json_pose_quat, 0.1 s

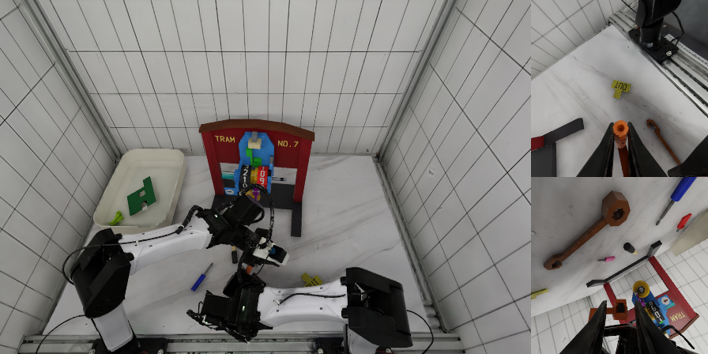R 177 -12 106, 80 4 -60, 31 82 47, 34. L 205 -97 129, -19 -71 -67, -84 47 -26, 16. Camera -120 -62 880, 64 0 -76, 0 -100 0
{"right": {"position": [0.177, -0.012, 0.106], "rotation": [0.423, 0.257, 0.856, 0.150], "gripper": 0.034}, "left": {"position": [0.205, -0.097, 0.129], "rotation": [0.272, 0.419, -0.813, 0.300], "gripper": 0.016}}

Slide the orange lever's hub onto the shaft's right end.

{"right": {"position": [0.153, -0.012, 0.124], "rotation": [0.409, 0.269, 0.857, 0.164], "gripper": 0.035}, "left": {"position": [0.206, -0.096, 0.128], "rotation": [0.272, 0.420, -0.812, 0.299], "gripper": 0.000}}
